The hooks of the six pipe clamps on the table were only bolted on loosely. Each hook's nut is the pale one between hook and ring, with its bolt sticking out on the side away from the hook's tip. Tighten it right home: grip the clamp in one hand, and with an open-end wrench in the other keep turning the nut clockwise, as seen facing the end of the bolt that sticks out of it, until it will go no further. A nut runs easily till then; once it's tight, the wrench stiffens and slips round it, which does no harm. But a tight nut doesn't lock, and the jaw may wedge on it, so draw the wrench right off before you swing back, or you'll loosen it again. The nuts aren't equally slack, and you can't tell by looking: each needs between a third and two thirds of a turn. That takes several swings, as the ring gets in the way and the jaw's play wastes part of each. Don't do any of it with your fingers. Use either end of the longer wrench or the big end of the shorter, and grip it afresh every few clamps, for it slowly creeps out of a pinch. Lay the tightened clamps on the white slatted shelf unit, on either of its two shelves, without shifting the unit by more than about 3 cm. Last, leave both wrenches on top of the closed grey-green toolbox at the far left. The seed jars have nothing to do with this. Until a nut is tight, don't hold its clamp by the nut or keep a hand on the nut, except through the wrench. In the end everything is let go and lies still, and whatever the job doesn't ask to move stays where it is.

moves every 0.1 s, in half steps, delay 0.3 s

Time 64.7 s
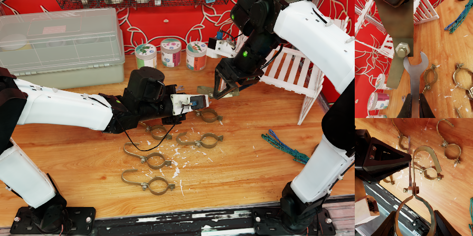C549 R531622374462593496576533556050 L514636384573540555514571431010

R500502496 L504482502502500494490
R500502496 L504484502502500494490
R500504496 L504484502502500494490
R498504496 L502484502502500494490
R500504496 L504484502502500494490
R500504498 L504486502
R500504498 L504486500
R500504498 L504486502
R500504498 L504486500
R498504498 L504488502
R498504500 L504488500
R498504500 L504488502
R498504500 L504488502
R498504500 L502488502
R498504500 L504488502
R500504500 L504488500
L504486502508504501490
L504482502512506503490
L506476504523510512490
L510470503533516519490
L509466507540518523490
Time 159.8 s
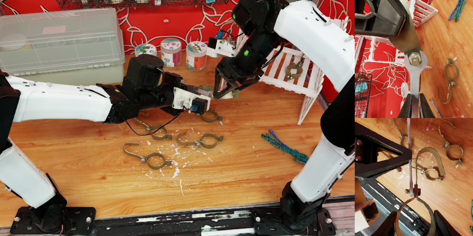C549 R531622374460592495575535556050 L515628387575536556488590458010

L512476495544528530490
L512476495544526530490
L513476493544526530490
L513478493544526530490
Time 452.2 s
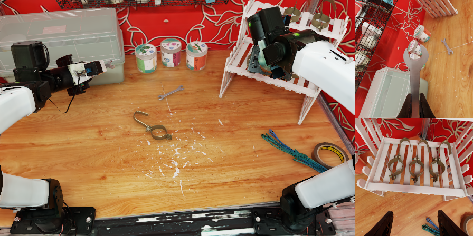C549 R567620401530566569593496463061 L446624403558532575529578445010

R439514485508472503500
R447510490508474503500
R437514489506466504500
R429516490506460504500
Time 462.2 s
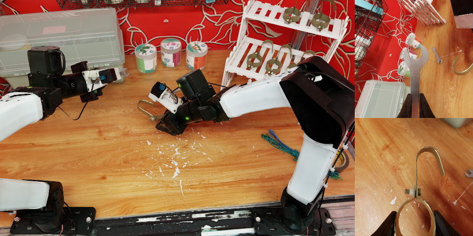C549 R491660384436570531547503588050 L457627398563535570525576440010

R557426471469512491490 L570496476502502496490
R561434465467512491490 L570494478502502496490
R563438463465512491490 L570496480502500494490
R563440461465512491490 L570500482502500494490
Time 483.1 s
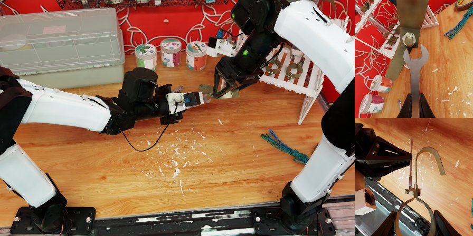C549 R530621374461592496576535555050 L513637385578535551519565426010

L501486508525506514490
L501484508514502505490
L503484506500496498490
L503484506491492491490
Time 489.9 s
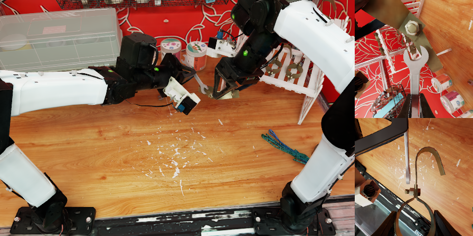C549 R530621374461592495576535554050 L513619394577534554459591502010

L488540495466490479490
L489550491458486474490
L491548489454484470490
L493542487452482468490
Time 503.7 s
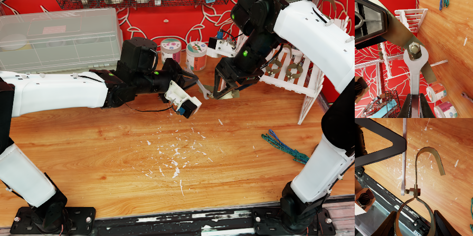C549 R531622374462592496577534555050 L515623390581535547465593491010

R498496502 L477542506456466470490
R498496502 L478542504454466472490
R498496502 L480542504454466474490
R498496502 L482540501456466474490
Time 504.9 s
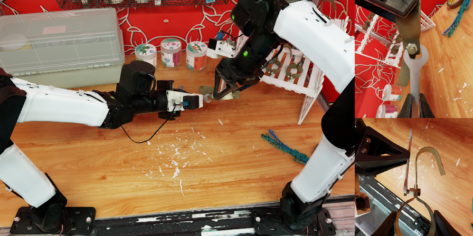C549 R531622373462592495576535554050 L514633385581534547506576436010

R500498504 L487526509485480493490
R500498504 L485526513490482497490
L485524515494484500490
L485526515498484502490
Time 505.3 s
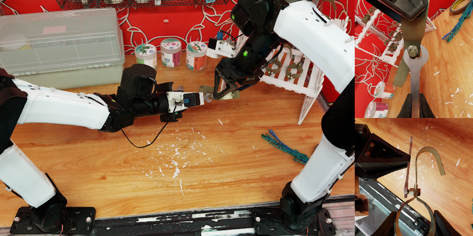C549 R531621374461592495576535554050 L514634383581533548514569429010

L485526515500486504490
L483526515500486504490
L485524515500488504490
L487518511500490504490
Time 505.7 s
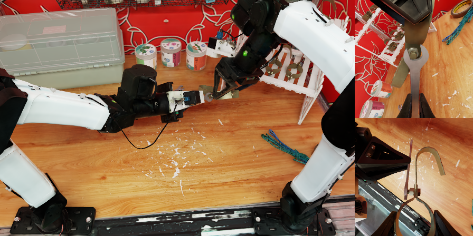C549 R530621374461592495576535555050 L515634383581533548516566427010

L491510509500494502490
L495502508
L498498506
R500500496
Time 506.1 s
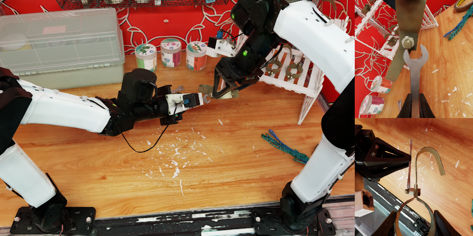C549 R530621374461592496576535555050 L513637384579534551519566427010

R502500496
R502500496
R502500496
R500500496 L498500502
L498502502
L496500502
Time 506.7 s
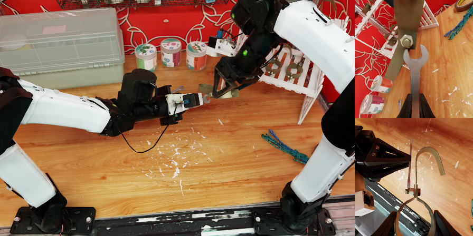C549 R530621375461592496576535555050 L513637384578534552519566427010

L494500503
L496498506504502502490
L498494506508504505490
L500494504508506505490
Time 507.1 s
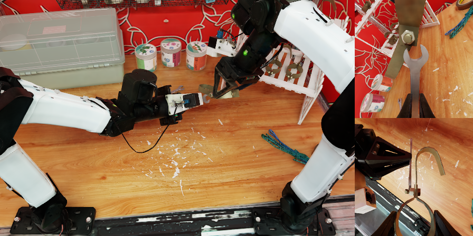C549 R530621374461592496576535555050 L513637385578535552519566428010

L502494504506506504490
L502494504504504502490
L502494502
L504492502
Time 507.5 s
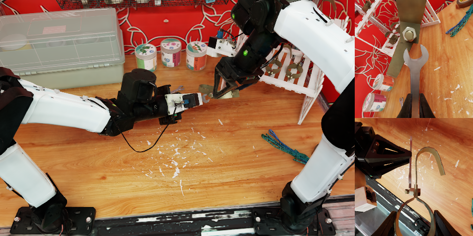C549 R531621374461592496576535554050 L512637385577535553519568429010

L502490502
L504490502
L504490502
L504492500
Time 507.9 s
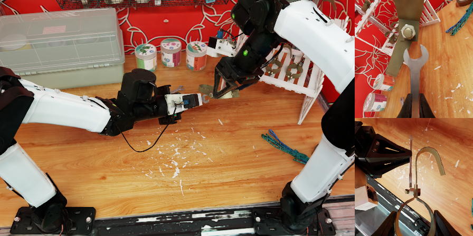C549 R531621374461592496576535554050 L512638386577535553518568429010

L502496500
hold
hold
hold
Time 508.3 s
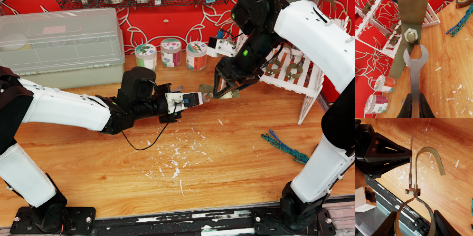C549 R531621374461592496576535554050 L512637386578534552517569430010

hold
L502496500
L506496498
L508492499
L508490497502500500490
L506492497
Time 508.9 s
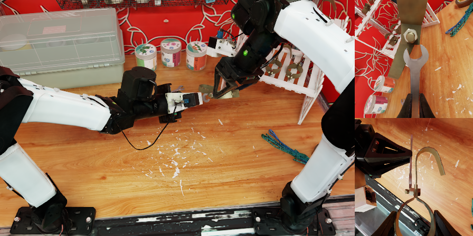C549 R531621374461592496576535554050 L513637386578535552517569429010

L504494496
L504494496496496498490
L504492496493494493490
L504494496489492491490
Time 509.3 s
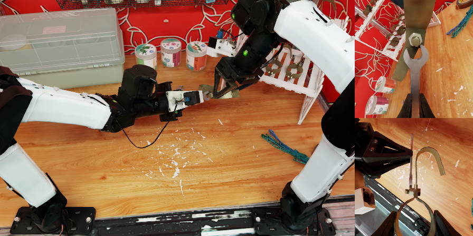C549 R531621374461592496576535554050 L513636386578534552517569430010

L504492498485492489490
L502490498496496496490
L504488500510502501490
L504488500519504508490
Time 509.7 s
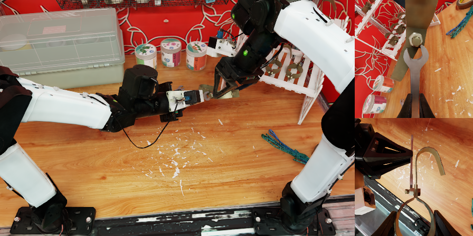C549 R531621374461592496576535554050 L513636386578536552518566427010

L502490500525508510490
L504488500514502503490
L504486500500498494490
L504486498491494487490
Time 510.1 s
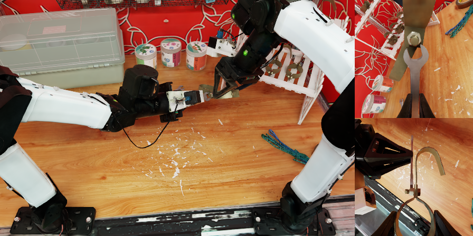C549 R531621374461592496576535554050 L513636386578536552516568428010

L504486498485490485490
L506486497493494489491
L506484497504500498490
L506484497508500501490
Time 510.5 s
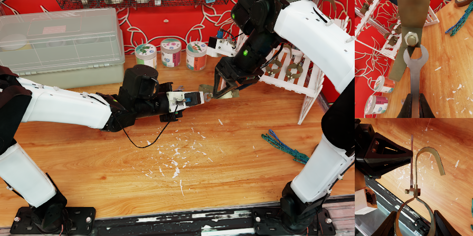C549 R531621374461592496576535554050 L513636386578536552516568429010

L506486497508500501490
L506486497506500498490
L504486498
L504486498
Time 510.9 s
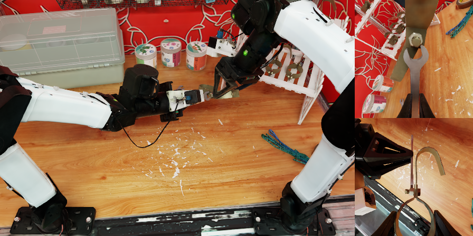C549 R531621374461592496576535554050 L513636386577536552517567428010

L504486498
L504488498
L502488498
L502488500
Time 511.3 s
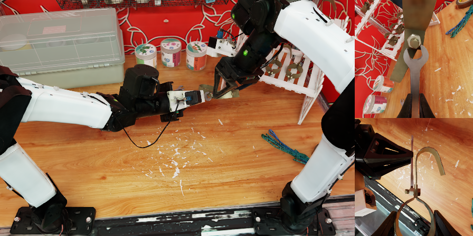C549 R531621374461592496576535554050 L514636386577536552517568428010

L500488502
L500488502
L500488500
L500490500
L500490500
L500490502
L500496502
hold
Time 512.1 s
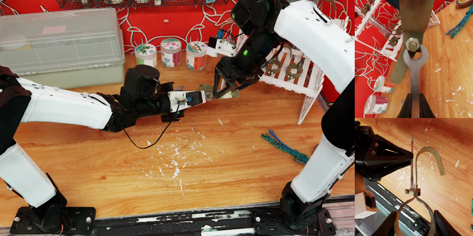C549 R530621374461592496576535554050 L514635386577536552517568429010

R502502496
R502502496
R502502496 L502500498496498498490
L504500496492496495490
L506498495491496493490
L507496493489496493490
L504496496494498498490
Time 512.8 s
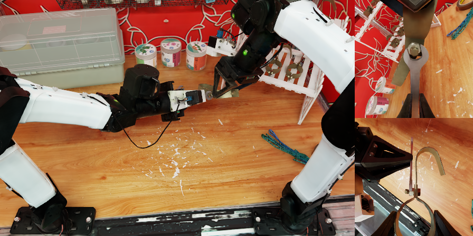C549 R530621375461592496576535555050 L514634385578534553518568429010

L502496500500500502490
L502492502507502507490
L500490506513506509490
L499486510523510516490
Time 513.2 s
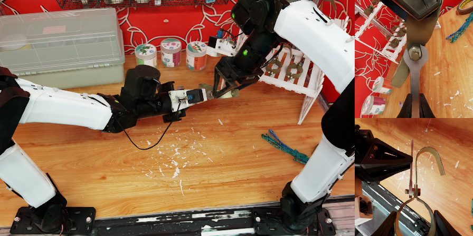C549 R530621374461592496576535555050 L515634385578534552520566427010

L499482512530514523490
L501476514538516525490
L501474514542518528490
L501472514544520528490
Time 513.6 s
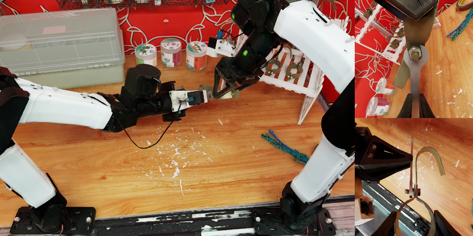C549 R530621374461592496576535554050 L515634385578534553517569430010

L501472512544520530490
L501474510538518525490
L502478506532516523490
L504486500521514516490
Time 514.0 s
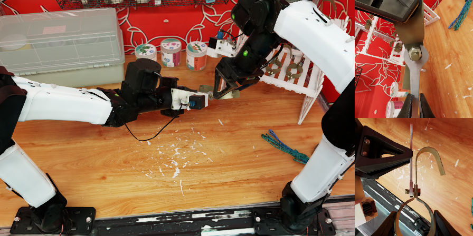C549 R531621374462592496577534554050 L515631387577535553503582443010

L504492496513512511490
L504494494507510507490
L504496494506508504490
L504496494504508504490
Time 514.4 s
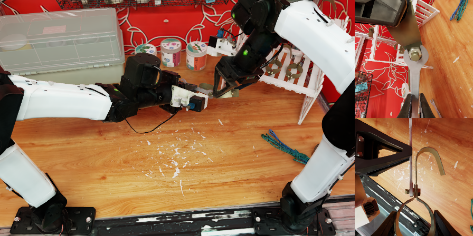C549 R531621375461592497577534554050 L515628389577534554491590456010

L504498494502508504490
L502498494502506502490
L502498494
L502500494
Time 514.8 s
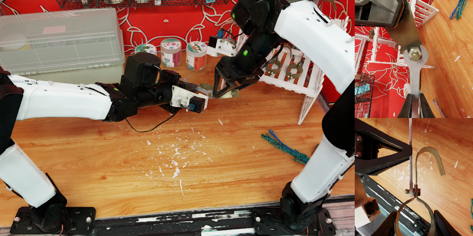C549 R531621375461592497577534554050 L515628389577534554489590459010

L502500496
hold
hold
hold
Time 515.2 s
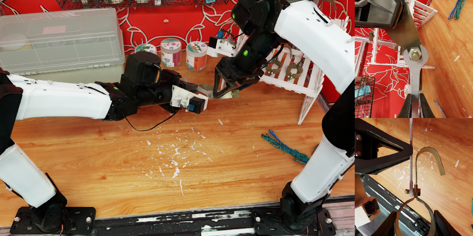C549 R531621374461592496577535554050 L515628389577534553487591460010

hold
L498504498494498496490
L498508498489496493490
L496514498481492486490
L492520497473490482490
L488522501475490484490
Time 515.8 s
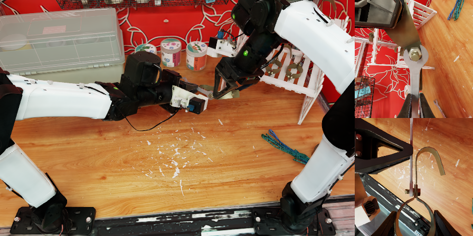C549 R531621374461592496577535554050 L515628389578534553487591460010

L485522507483492487490
R500500504 L481524512497486484490
R502502504 L477524514506480480490
R504502502 L475526516512474481490
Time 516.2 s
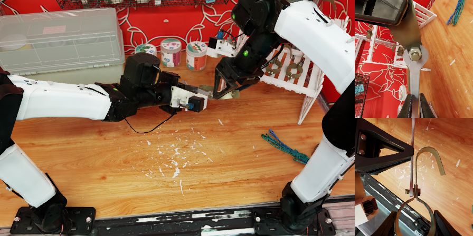C549 R530621374461592495576535555050 L515629388579535551492588452010

R506502504 L476526520498486496490
R508500503 L478528524485498511490
R510500503500506496490 L484530525474510524490
R510500503498504496490 L486532523467516531490
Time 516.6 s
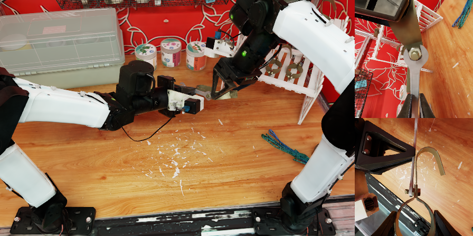C549 R529621374460591495574536557050 L514630388580526554502589454010

R512502497497504494490 L487532515483502517490
R513504491497500494490 L485536509498486500490
R511508489495498492490 L484540505500482496490
R511508491497498492490 L483538509500482500490
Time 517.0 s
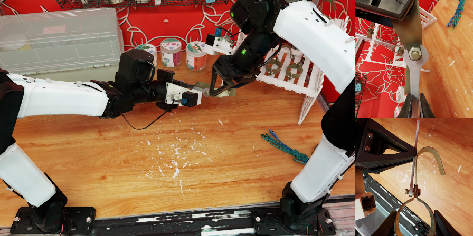C549 R528620375457590498574537556050 L513628390581535546493586449010

R508506497 L479534514498482504490
R506504500 L479532516498484506490
R506504500 L479532516498484506490
R506502500 L479532516496484506490
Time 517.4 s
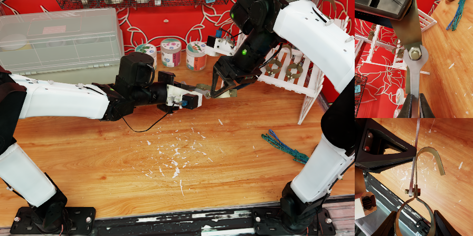C549 R529620374459591495575537555050 L514629388583532546495586450010

R506502500 L479530516496486506490
R506502500 L481530516496486506490
R506502500 L481530514495488508490
R506502498 L483530513493490507490
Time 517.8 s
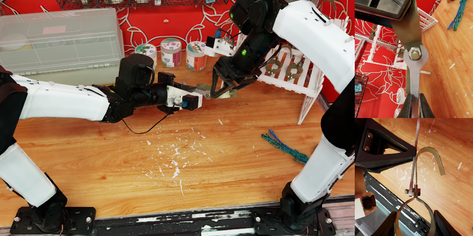C549 R529621374459591496575536556050 L514629388582531548496587451010

R506502497 L485528511493492509490
R506502495 L485528509493492509490
R507502493 L487528509493494509490
R507502493 L487528507493494509490
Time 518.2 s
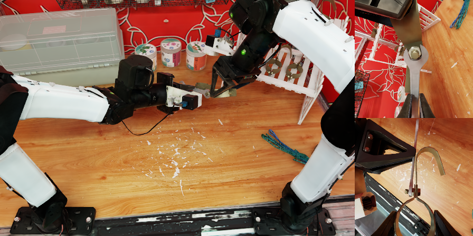C549 R529621375459591497575535556050 L513629389582529550499587451010

R507502493 L487528507493494509490
R507500493 L487528507493494507490
R507500491 L487526507493494507490
R507500491 L487526507493494507490
R507500491 L489526507495496510490
R507500491 L489526507495496510490
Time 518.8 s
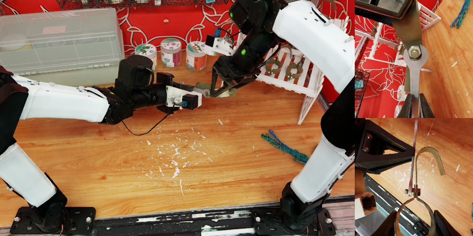C549 R529621375459591497575535557050 L513630389581530550499587451010

R507500491 L489526507495496508490
R507500491 L489526507495496508490
R505500490 L489524507495496508490
R505500490 L490524505495496508490
R505500490 L490524505495496508490
R505500492 L489524507495496508490
R505500492 L489524507495496508490
R505500492 L489524507495496508490
R505500492 L489524507495496508490
R505500492 L489522507495496508490
R505500492 L489522507495496508490
R503500492 L489522507495496508490
R503500492 L489522507495496508490
R503500492 L489522507495496508490
R503500492 L489522507495496508490
R503500492 L489522507495496508490
R503498492 L489522507495496508490
R503498492 L489522507495496508490
R503498492 L489522507495496508490
R503498492 L489522507495496508490
R501498492 L489520507495496508490
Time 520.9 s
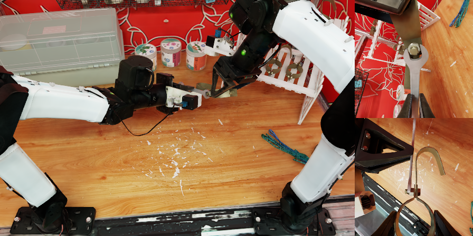C549 R529621375461592497575534556050 L513630389581531550499587450010

R500498494 L489520507496496506490
R500498494 L491520507496496506490
R498498494 L490516505506486497490
R475490512507498515490 L515492483520490480490
R462488527514498519490 L539470467513512483490
R461486531514498521490 L550446474501528488490
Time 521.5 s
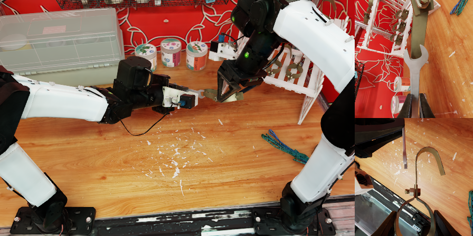C549 R533622372467594493578531554050 L509634392576535555498585448010

R465486531514498519490 L554428482490542495490
R470488528515498517490 L556430480482550501490
R478490524513498513490 L553444466497538492490
R484492519509498509490 L548468450510524481490
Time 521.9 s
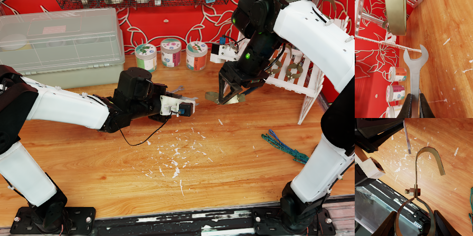C549 R534622371467594491579533552050 L504641394568541561498584446010

R491496511508500505490 L543482443520510472490
R498498506 L544462453533500463490
L552426472525512466490
L555408486510526477490
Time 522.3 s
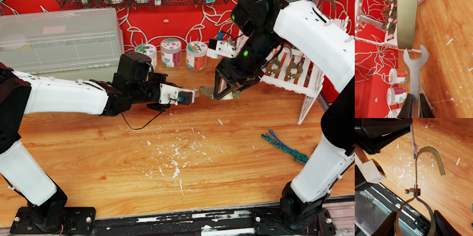C549 R531621374461592495576535554050 L504640396569545557494582443010

R502502496 L555412488493540487490
R502502496 L556424482482548497490
L553444466497538490490
R502502496 L550462450512524479490
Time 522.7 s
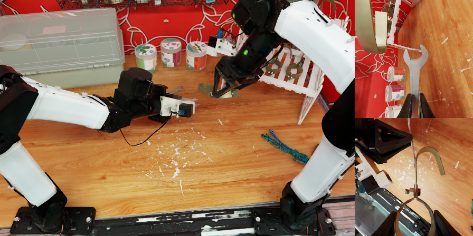C549 R530621374460592497576535555050 L504642394568542561497584446010

R502504496 L548464450527510468490
R502504496 L546452456535500459490
R502504498 L552424472525514466490
R502504500 L555408486510526477490
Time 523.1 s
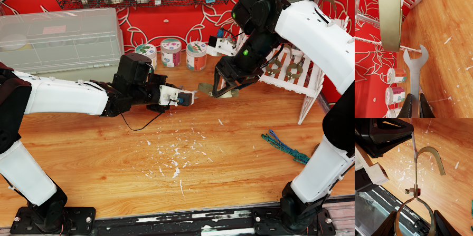C549 R530621375460592497576535555050 L504639396569546556493581442010

R502504502 L555410488506530480490
L554420480503530482490
L553440466505530482490
L551448462505530484490
